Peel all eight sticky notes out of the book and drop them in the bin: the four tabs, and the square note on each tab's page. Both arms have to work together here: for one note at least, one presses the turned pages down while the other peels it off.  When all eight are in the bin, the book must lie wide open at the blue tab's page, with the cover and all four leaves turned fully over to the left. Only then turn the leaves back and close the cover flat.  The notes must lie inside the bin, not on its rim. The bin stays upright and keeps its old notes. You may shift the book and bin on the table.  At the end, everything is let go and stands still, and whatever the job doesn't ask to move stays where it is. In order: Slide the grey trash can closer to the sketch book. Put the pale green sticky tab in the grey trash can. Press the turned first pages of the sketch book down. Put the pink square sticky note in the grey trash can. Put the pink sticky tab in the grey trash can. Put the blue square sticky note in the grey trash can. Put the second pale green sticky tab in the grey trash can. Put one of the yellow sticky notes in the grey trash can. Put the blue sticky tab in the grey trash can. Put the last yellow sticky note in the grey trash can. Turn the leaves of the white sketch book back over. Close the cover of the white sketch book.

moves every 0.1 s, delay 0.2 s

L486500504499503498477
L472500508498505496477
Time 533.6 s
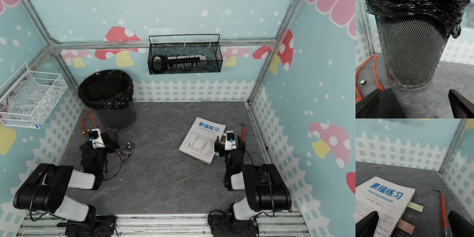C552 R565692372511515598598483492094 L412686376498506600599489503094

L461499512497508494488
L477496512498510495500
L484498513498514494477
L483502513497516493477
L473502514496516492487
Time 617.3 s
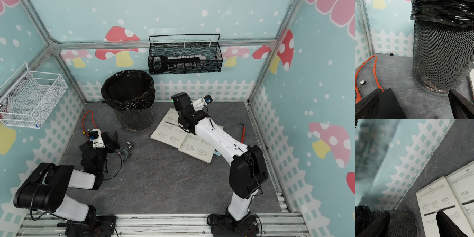C552 R515660398515551585552569449060 L412686376498506600599489502093

R527530479484511506500
R528533476483513508500
R523528479485510506500
R526530477484511507493
R528533475482512508493
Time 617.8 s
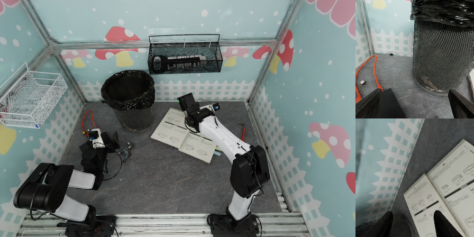C552 R524669393519565573535565433055 L412686376498506600599489502093

R522529477485509506500
R526532475483511506500
R527535473481512508500
R531539470478514510492
R534544468477515510492
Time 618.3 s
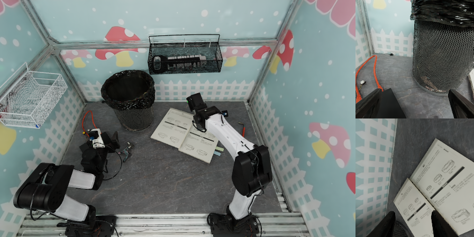C552 R533676389520577561518558420048 L412686376498506600599489502093

R532548467475515511493
R529550466474514511500
R527551467474514511500
R526555466473514511500
R517547470477509508500
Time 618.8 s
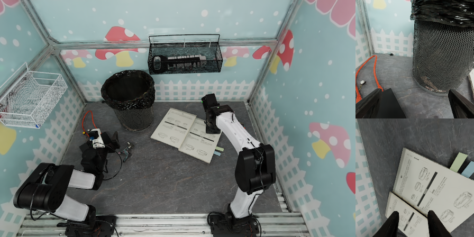C552 R545686383516590541492543410038 L412686376498506600599489502093

R514544470478509508500
R514540472480508508500
R514540472480508507500
R511535474482506505500
R508532475483505504500
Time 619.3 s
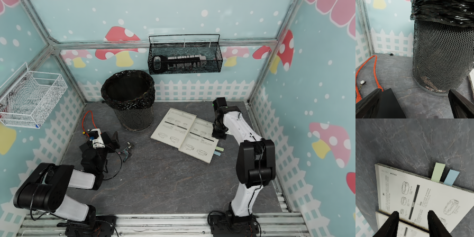C552 R553697378508597524474526407038 L412686376498506600599489502093

R506529475484504504500
R507529475484504504500
R508529475484504503500
R507527475484503502500
R505526475485503502500
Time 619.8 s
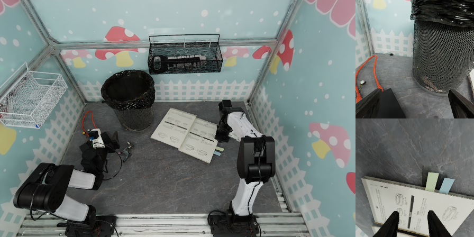C552 R557702376503599517467517407038 L412686376498506600599489502093

R504525475485503502500
R505524475485503502500
R504523476486502502500
R503520476486501501500
R501518477487501501500
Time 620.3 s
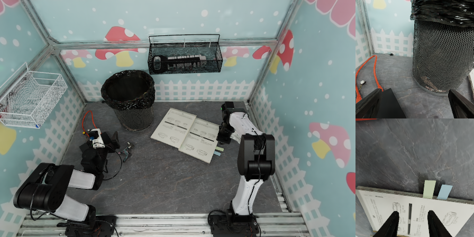C552 R559706375500599512463511408038 L412686376498506600599489502093

R500517477488500500500
R501517478488500500500
R501516478488500500500
R501514481490500500500
R501509486493500500500
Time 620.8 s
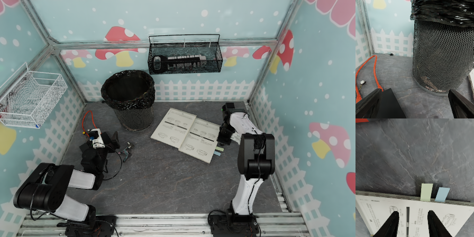C552 R559708373499600509462508408038 L412686376498506600599489502093

R500503493496500500500
hold
hold
R500498503
R500498503
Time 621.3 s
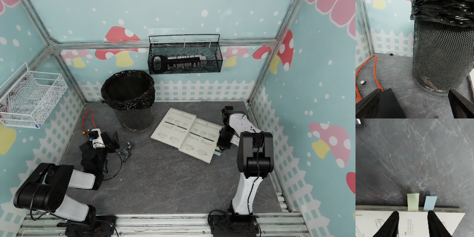C552 R559711368499600500462499408038 L412686376498506600599489502093

R500498504
R500498504
R500498504
R500498503
R500499502
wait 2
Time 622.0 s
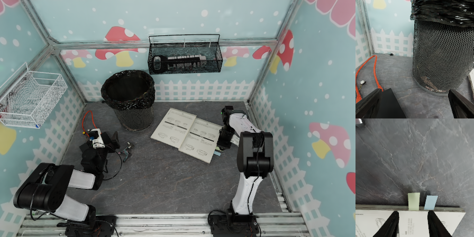C552 R559711369499600500462500408038 L412686376498506600599489502093

R499508502
R498515502
R498520502
R498517499
R499516497
R499515497
R498514497
R499515496
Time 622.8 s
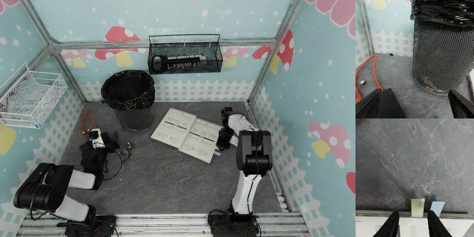C552 R559715370499600501462501408038 L412686376498506600599489502093

R498515496
R498515495
R498513495
R498510495
R498507495
